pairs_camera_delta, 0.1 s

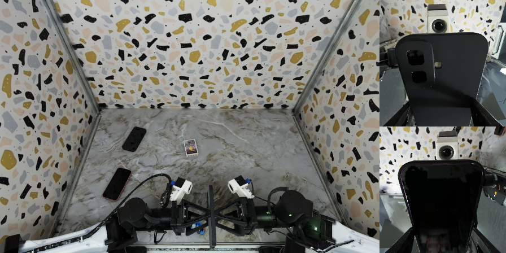R 77 245 565, -100 3 1, 3 65 76, 71. L 45 247 571, 99 -6 -8, -10 -63 -77, 68. Camera 889, 1 -65 -76

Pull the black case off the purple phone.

R: position x=-4 y=+8 z=+9 rotation rx=-1.0 ry=+1.5 rz=-2.6 grip=-1 | L: position x=+2 y=+13 z=+14 rotation rx=-1.4 ry=-1.9 rz=+2.3 grip=-11
